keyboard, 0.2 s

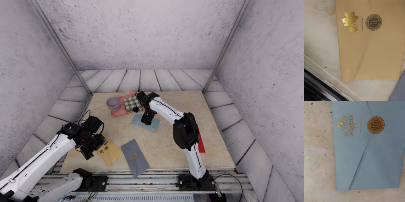R -25 679 421, -4 99 11, 36 -9 93, 73. L -312 663 211, 2 100 2, 66 -3 75, 72. Camera 802, -1 75 66, 100 1 0

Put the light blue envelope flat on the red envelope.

R> a3 f21 w2 k1 l1
